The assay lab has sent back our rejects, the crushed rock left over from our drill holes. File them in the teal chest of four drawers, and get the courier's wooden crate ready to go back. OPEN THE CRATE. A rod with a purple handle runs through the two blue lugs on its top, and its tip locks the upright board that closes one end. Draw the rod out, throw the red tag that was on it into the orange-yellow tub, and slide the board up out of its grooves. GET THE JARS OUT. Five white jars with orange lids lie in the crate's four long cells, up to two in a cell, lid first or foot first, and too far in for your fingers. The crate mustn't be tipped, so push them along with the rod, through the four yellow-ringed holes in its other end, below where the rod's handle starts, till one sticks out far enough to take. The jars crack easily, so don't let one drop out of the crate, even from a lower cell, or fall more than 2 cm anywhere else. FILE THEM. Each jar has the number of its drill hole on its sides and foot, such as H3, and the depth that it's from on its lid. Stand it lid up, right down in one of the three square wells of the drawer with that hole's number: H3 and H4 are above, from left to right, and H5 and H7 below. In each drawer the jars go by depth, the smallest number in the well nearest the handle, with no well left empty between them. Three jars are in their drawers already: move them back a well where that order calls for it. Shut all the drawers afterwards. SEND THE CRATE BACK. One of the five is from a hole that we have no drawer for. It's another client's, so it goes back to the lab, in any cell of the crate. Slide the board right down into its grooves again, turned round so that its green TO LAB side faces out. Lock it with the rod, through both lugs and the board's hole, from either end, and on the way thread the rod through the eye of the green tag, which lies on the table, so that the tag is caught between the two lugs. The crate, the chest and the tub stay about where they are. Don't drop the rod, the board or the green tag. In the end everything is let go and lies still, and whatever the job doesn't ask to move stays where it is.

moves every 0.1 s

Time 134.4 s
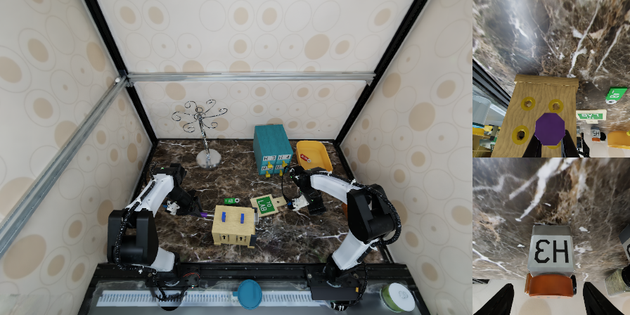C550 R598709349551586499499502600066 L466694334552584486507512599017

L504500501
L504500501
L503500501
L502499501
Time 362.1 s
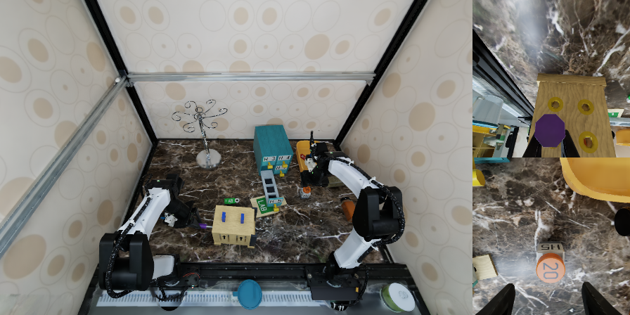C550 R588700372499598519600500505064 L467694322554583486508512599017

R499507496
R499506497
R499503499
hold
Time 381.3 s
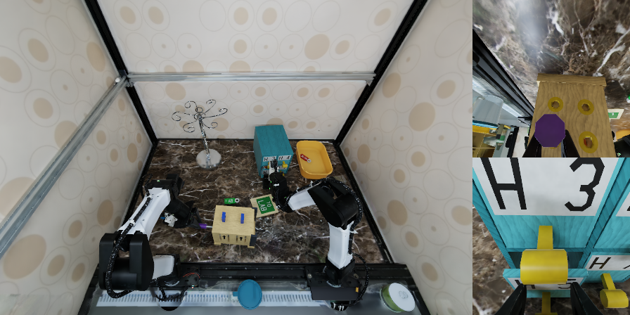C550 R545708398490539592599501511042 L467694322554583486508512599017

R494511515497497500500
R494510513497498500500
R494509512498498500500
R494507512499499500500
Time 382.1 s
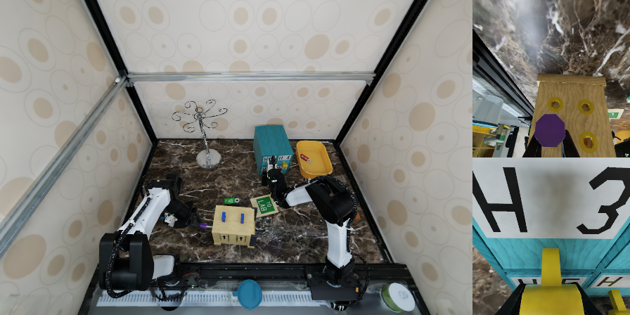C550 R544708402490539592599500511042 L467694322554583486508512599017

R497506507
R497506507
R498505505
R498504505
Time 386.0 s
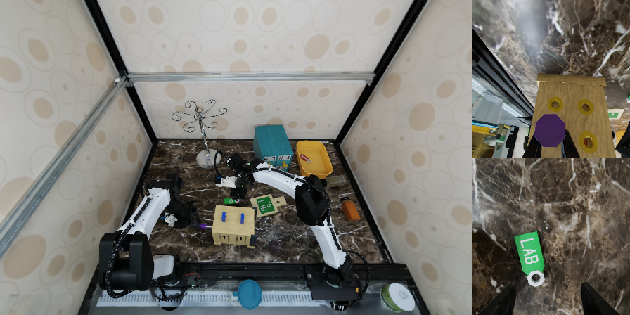C550 R500710366472596509509494599062 L467694322554583486508512599017

R496515472487486493500
R497512480490490495500
R493510487492492497500
R492509488493493498500
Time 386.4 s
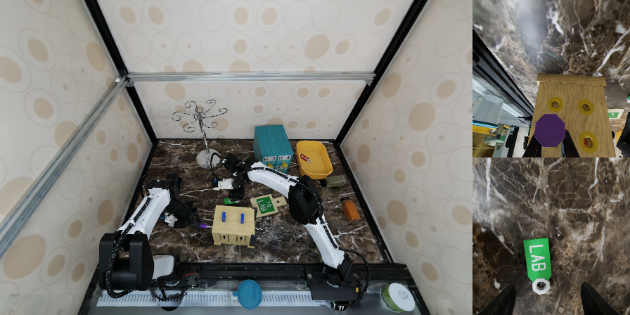C550 R498712366475597503501497600062 L467694322554583486508512599017

R493510487493493498500
R494509486493494498500
R493509486493494498500
R493509486493494498500
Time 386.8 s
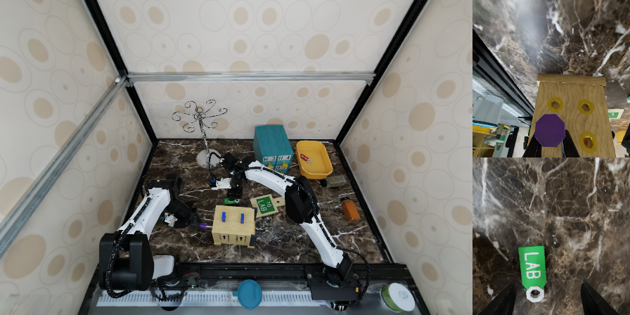C550 R496713367475597502497497600062 L467694322554583486508512599017

R494509485493495498500
R497509483493496498500
R500508482493497498500
R500506483493497498500
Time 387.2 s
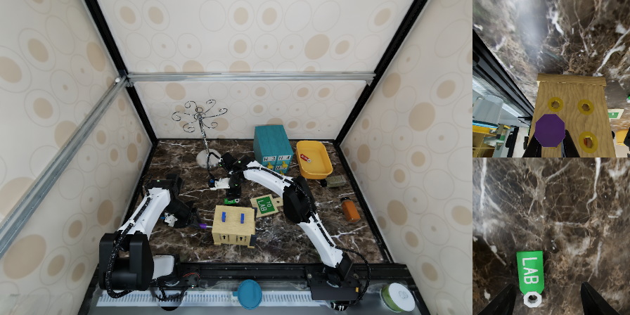C550 R495714368476597502495497600062 L467694322554583486508512599017

R500507483493497498500
R500506483493497499500
R500506486494498499500
R500504490496499499500
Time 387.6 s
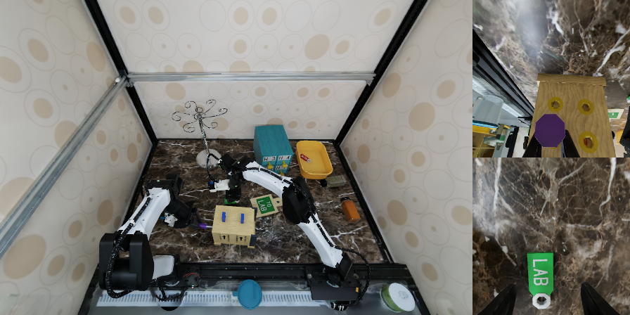C550 R494715364476597498493501600062 L467694322554583486508512599017

R501504494
R501503498
R501502500
hold
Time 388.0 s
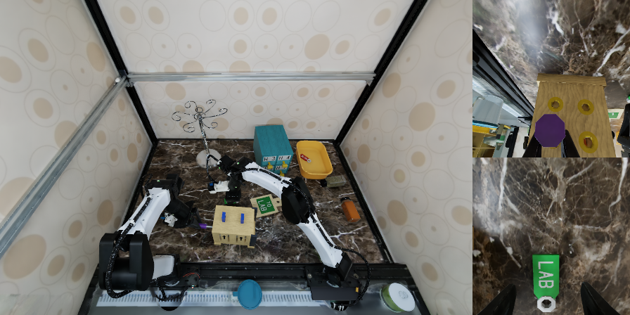C550 R494716363477597496493503600062 L467694322554583486508512599017

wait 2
R499507500500500500492
R497513498500500500492
R497517497500500500490
R496519497500500500494
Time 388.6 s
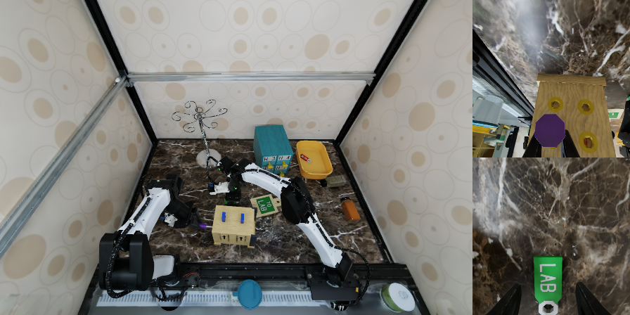C550 R495718362477597495492503600050 L467694322554583486508512599017

R495517499
R494513500
R496508501
R497505501
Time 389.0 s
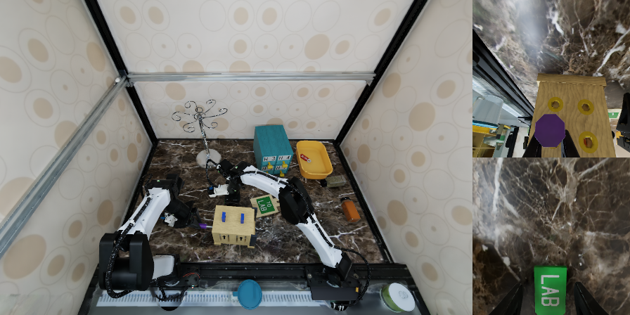C550 R494721362477597495492503600049 L467694322554583486508512599017

R496506502
R496508503502501502500
R496508503
R498507501501500501500
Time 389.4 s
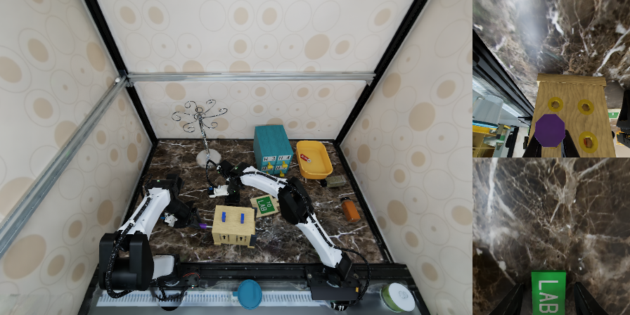C550 R493723362477597495492503600049 L467694322554583486508512599017

R499505499500500500500
R500505499
R500505499
R499505499
R499505499
R499505499
R499505499
R499505499
R499505499
R499505499500500500495
R500505500500500500495
R500505499500500500492
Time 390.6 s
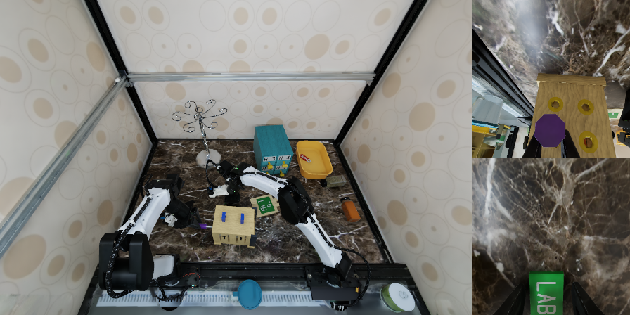C550 R493723363476597496492502600043 L467694322554583486508512599017

R501505498499500499492
R501505497499500499492
R502505496498500499492
R502505496498500498492
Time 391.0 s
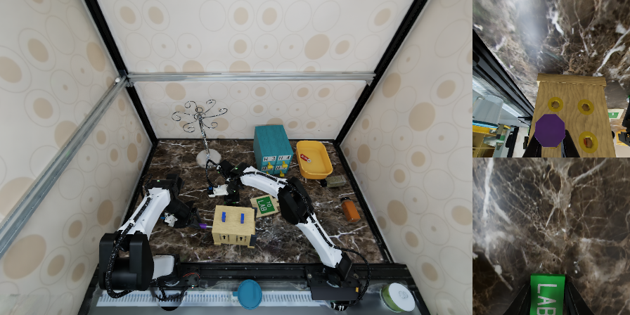C550 R492723363475597497492501600032 L467694322554583486508512599017

R503505496498500498492
R503505496498500498492
R503505496498500498495
R503505496498500498495
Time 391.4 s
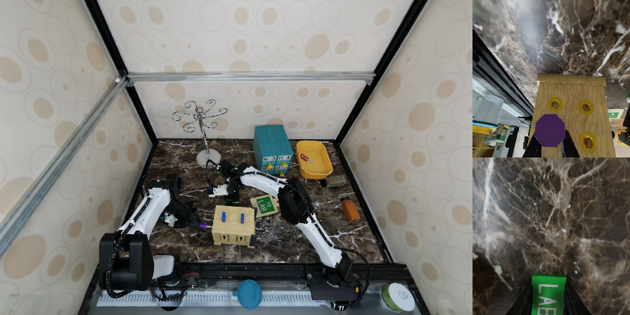C550 R492723363475597497491501600030 L467694322554583486508512599017

R503505496498500498506
R503504497
R502504497
R502504498
R502504498
R502504498
R502504498
R502504498
R506487494497500497500
R510471490496500495500
R514457498497504497500
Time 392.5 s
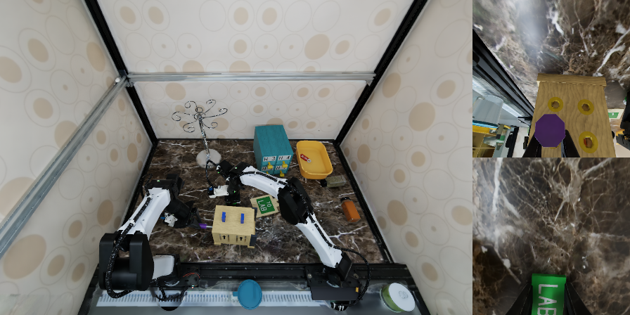C550 R494721361479598493491505600030 L467694322554583486508512599017

R514445510501508502500
R524448516503513505500
R534449517505517507500
R533450518506516508500
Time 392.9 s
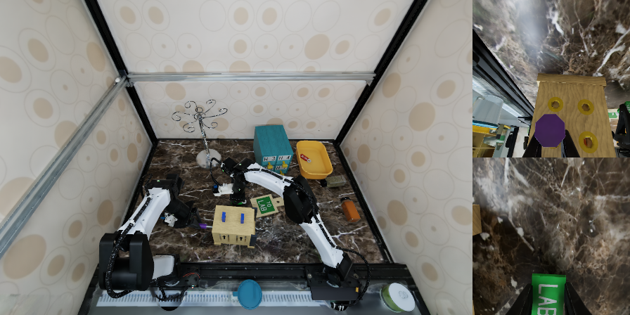C550 R503717359483598490501510599030 L467694322554583486508512599017

R530450518508515509500
R527454516509514509500
R532460510507514508500
R535461508508515507500
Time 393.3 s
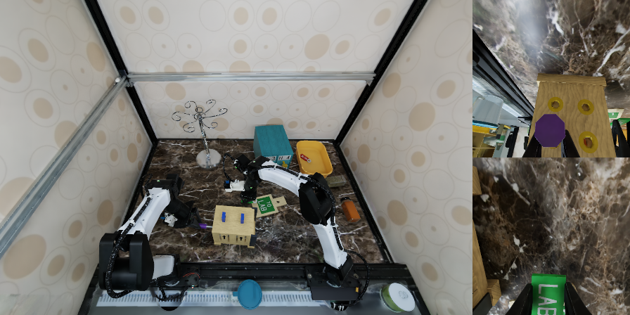C550 R515712359481598492514510598030 L467694322554583486508512599017

R537462510509516508500
R533463511510515508500
R533468508512515508500
R532473506513515508500
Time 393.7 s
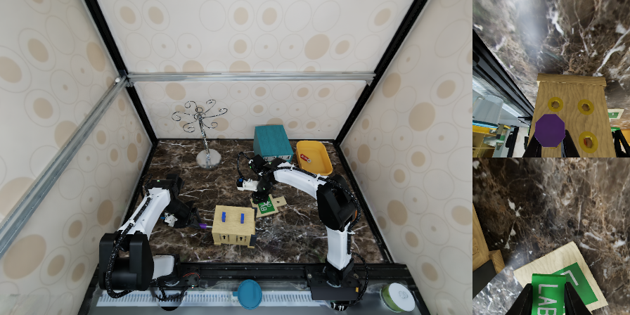C550 R528709356479598496528510596030 L467694322554583486508512599017

R532476504513514507500
R531480504514514505500
R531484505516514504500
R532488502516514503500
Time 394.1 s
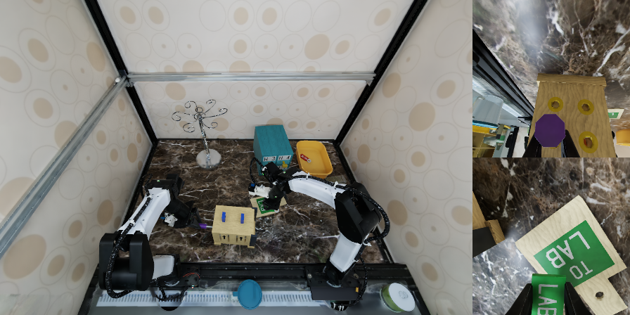C550 R540711349479598501538507592030 L467694322554583486508512599017

R528490497516513504500
R522490494516512504500
R517491491516511505500
R513496494513508504500
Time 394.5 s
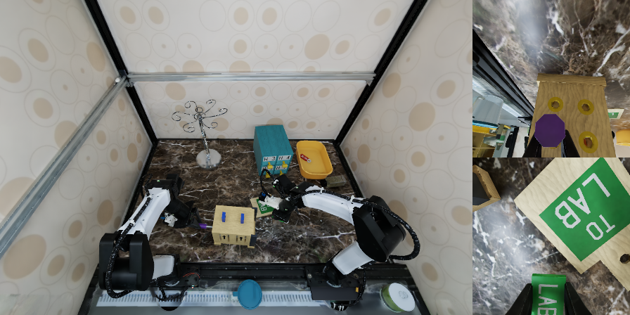C550 R550715339480598507547503588030 L467694322554583486508512599017

R508499498510506503500
R504500503509504502500
R502499505508503502500
R501496506508502503500
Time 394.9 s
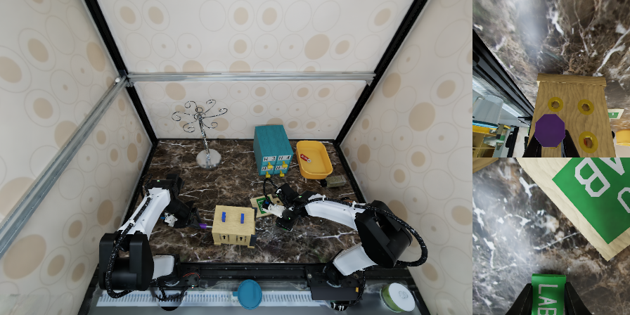C550 R554721334483598506549503587030 L467694322554583486508512599017

R499491511509502503500
R497486514510502504500
R495483517510502504500
R494487518510502504500
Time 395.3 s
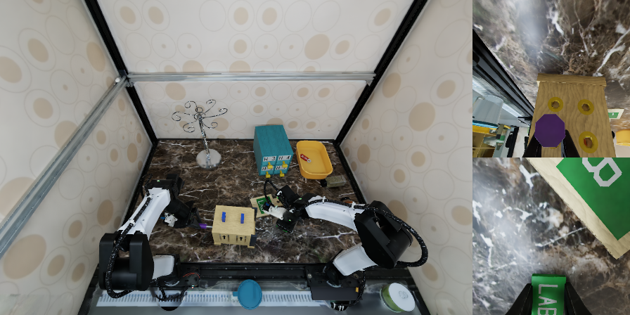C550 R554722333483598506549503587030 L467694322554583486508512599017

R494490518510502504500
R494492518510502504500
R495493515508501503500
R495495512506501503500
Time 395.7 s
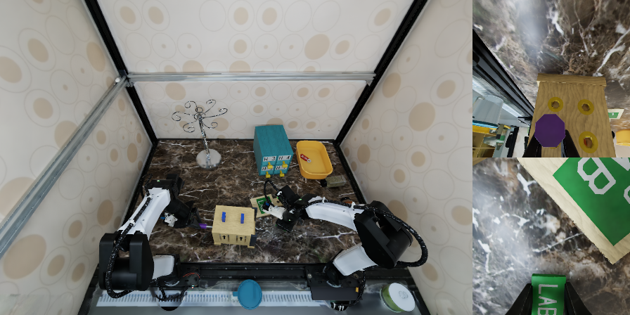C550 R553723334481598508549502587030 L467694322554583486508512599017

R495497509505500503500
R496499506504500503500
R496499506504500503500
R496499506503500503500
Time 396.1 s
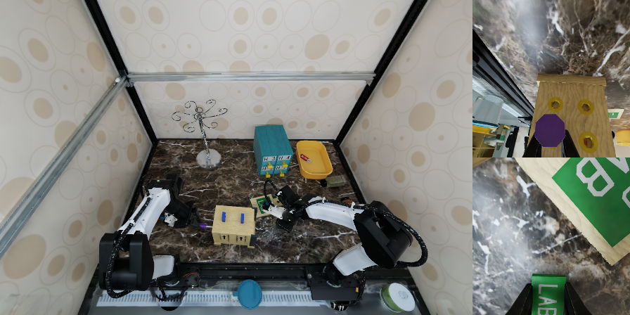C550 R553723334481598509549502587030 L467694322554583486508512599017

R496499506503500503522
R496499506503500503522
R497498508504500502514
R500499511506501500500
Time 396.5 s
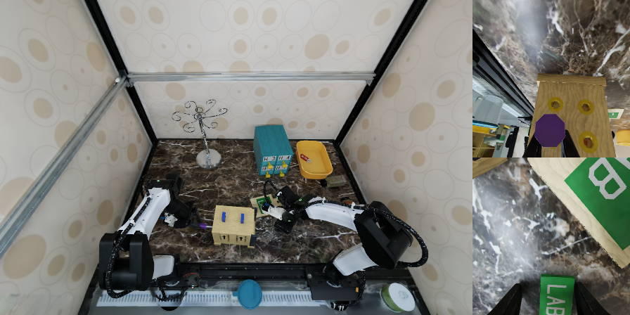C550 R552722333478597506548505588050 L467694322554583486508512599017

R501499512506501500500
R501499512506501500500
R501499512506501500500
R501499512506501500500
R501499512506501500500
R501499512506502500500
R501499512506501500500
R501499512506501500500
R501499512506501500500
R501499512506501500500
R507487506503502497500 L489499497499502501490
R513475499500502494500 L478499494497503502490
R513474499500502494500 L479499493497503502490
R513469503499502490511 L476499495498504503490
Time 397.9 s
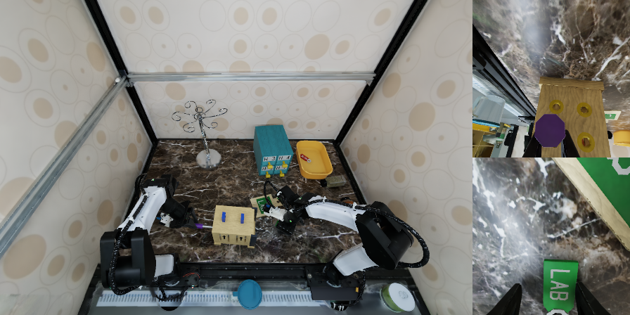C550 R555721330484599500548507587054 L463694322554583486507513599017

R513467508499503486511 L473498498500505504490
R510466512497503483506 L469498497499505503490
R511471511495504480500 L469498497499505503490
R512476506493504478500 L470499497499505502490
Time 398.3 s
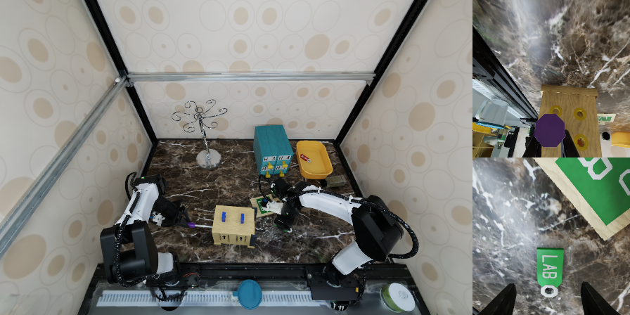C550 R556714332499600494550505586062 L454694322553583486506513599017

R512478504493503478500 L471499497499506502490
R509479501492502478500 L471500497499505501490
R507481500492502478500 L471500497499505501490
R499489503494501481500 L470500497499505501490
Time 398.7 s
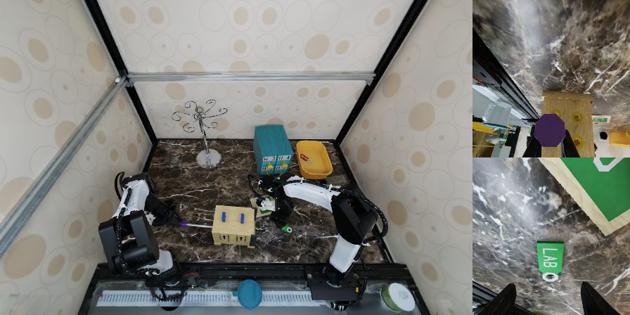C550 R555712332518597482552506585062 L446694323554583486506513599017

R493497507496500483500 L470499497499505502490
R496496507499500489500 L473499498499505502490
R500491507502501493500 L476499497499505501490
R506485506504501496500 L478499497499504501490
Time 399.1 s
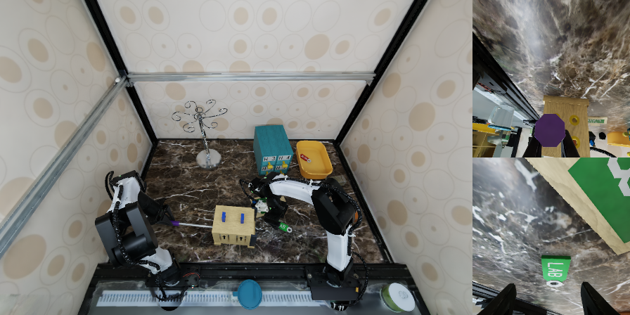C550 R552715332529593477552505585062 L438694324554583485507513599017

R505484507504501498500 L479500496499504501490
R503485508504500499500 L480499498499503501490
R503485508504500499500 L480499500
R502487507504500500500 L486499500
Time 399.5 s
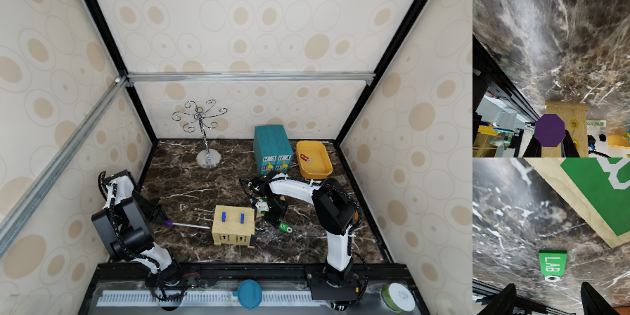C550 R553714333530593478552503585062 L432694324553584485508513599017

R503490505503500500500 L492499498
R502492502 L501491503507501497490
R500494502 L505483509515499495490
R499496502 L506476513522499494490
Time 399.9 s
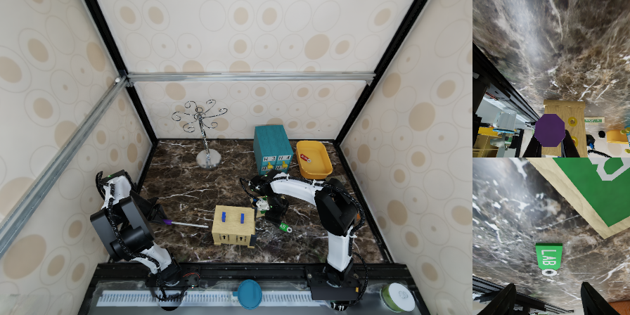C550 R553711334531593480552502586062 L431693325554583490509506599017

R499499501 L507472515526499495490
L506472515526500496490
L506474514525501496490
L503477511523501498490
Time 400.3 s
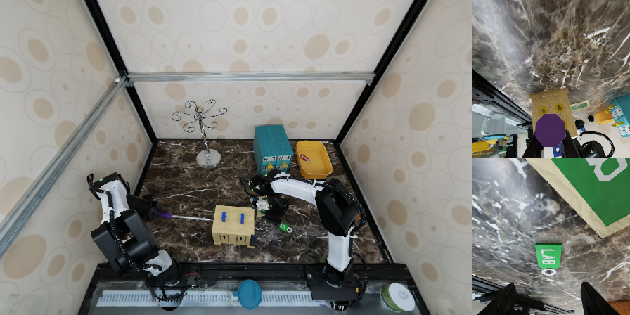C550 R553711334531593480552501586062 L432685328556582510507483598017

L501479509521501500490
L501485506515501500490
L501490505510501499490
L511495505505500498490
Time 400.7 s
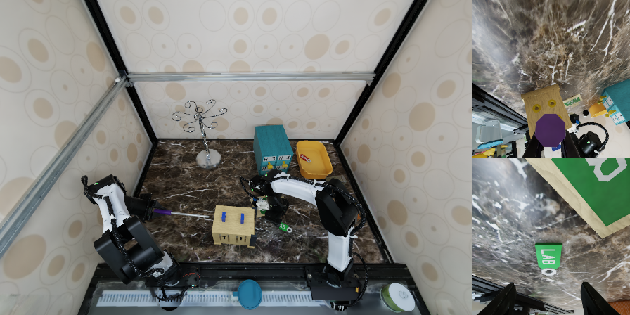C550 R553711334531593480552501586062 L433682329556581520508471595017

L518497505503499498490
L522499504502498498490
L516498505502497498490
L511498506503496498490
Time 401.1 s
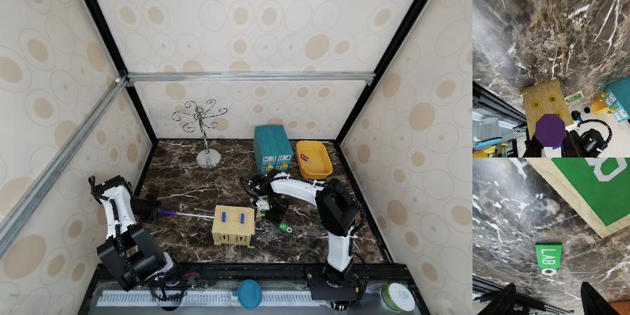C550 R553711334531593480552501586062 L438681329557580519508471595017

L509498506503497499490
L511498505503498499490
L511497504503498499490
L508498505503498499490
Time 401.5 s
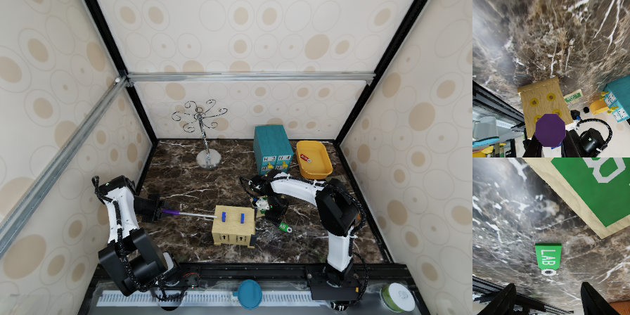C550 R553711334530593480552501586062 L441681329557580519508471595017

L507499504503499499490
L508499503503499500490
L508499503504500500490
L506498503504499500490
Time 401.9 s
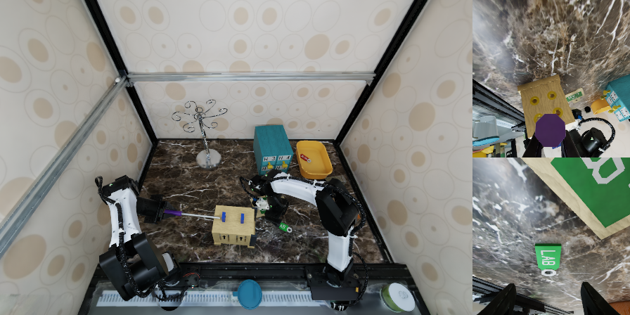C550 R553711334530593480552501586062 L443681328557580519509471595017

L503499505503499499490
L501500505503499499490
L501500505503499499490
L501500505503499499490
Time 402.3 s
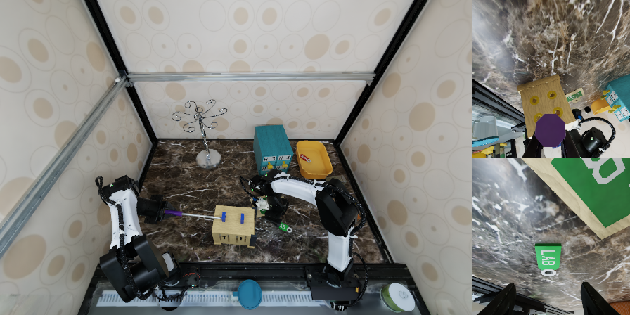C550 R553711334530593480552501586062 L444681328556580519508471595017

L501500506503499499490
L501499505503499499490
L500499504
L500499502
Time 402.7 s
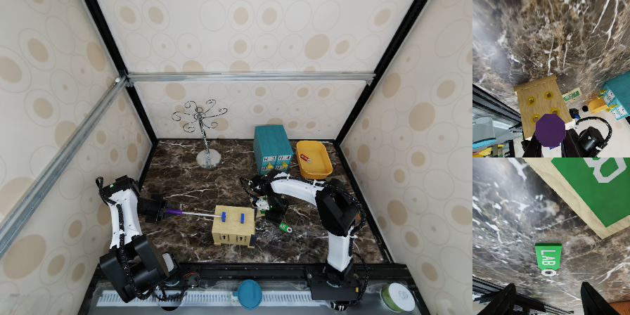C550 R553711334530593480552501586062 L444681329557579522507469595017

hold
hold
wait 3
R499511502502500501495
R499520504503499503495
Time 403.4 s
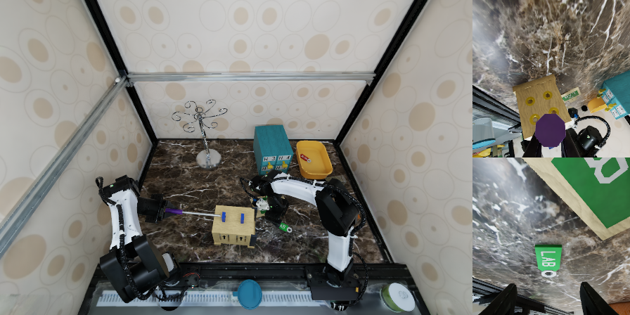C550 R553713334530593480552501586059 L444680329557579522507468594017

R498521505504499503492
R500518503502499502492
R501514502501498501493
R504512498
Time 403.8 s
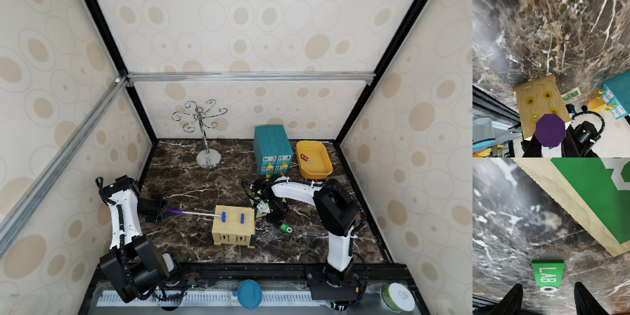C550 R554718333529594481552501585049 L444680329557579522507468594017

R505511497499498499500
R505509498
R502506500
R501504501
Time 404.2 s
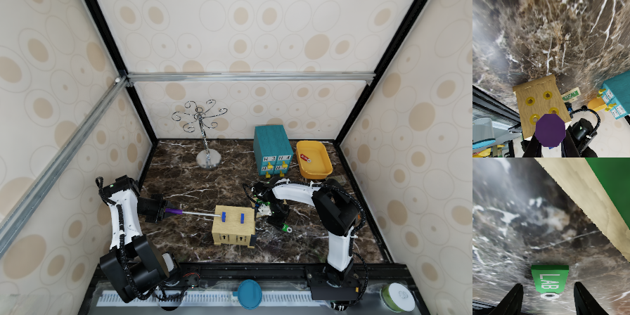C550 R556720331530593480552502586049 L444680329557579522507468594017

R499505503
R497507504
R497508505501499501500
R498508503500499500500
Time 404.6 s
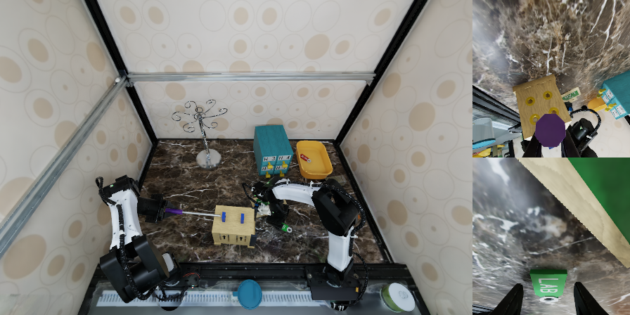C550 R555721332529594482552501586049 L444680329557579522507468594017

R499507500499500498500
R500507499498499497500
R501506499498499497500
R501506499498499497500
R501506499498499497500
R501506498498499497500
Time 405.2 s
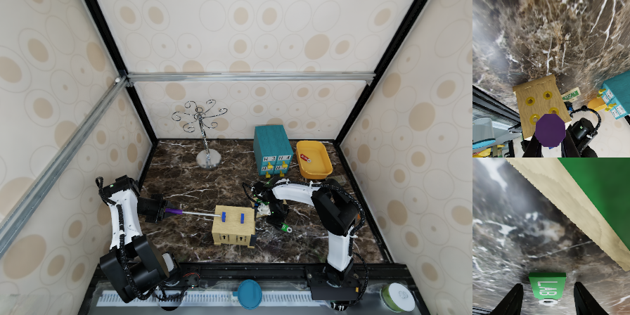C550 R555722332529594481552501586048 L444680329557579522507468594017

R501505499
R500503500
R500502501
R500502501
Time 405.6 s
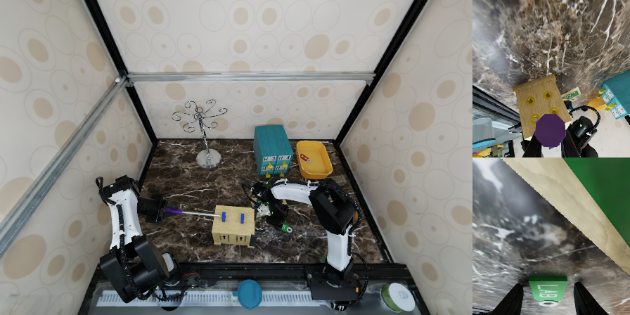C550 R555722332530593480552502586048 L444680329557579522507468594017

R500502501
R500502501
R500502501
R500502501501500500495
R500502501501500500495
